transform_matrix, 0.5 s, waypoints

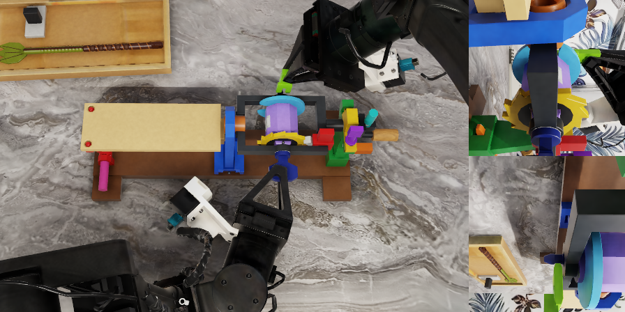R 370 -94 164, 1 54 -84, -100 0 -1, 7. L 252 -76 111, 95 -30 0, -1 -5 100, 8. Camera -4 -6 834, 36 -2 -93, 1 -100 3
right matrix: 0.004 -1.000 0.008 0.370 -0.839 0.001 0.544 -0.094 -0.544 -0.009 -0.839 0.164; gripper: 0.007
left matrix: 0.301 -0.010 0.954 0.252 0.953 -0.046 -0.301 -0.076 0.047 0.999 -0.004 0.111; gripper: 0.008

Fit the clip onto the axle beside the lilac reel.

right matrix: 0.008 -1.000 0.011 0.371 -0.838 0.000 0.546 -0.094 -0.546 -0.014 -0.838 0.163; gripper: 0.000
left matrix: 0.300 -0.010 0.954 0.251 0.953 -0.045 -0.301 -0.076 0.046 0.999 -0.003 0.111; gripper: 0.000
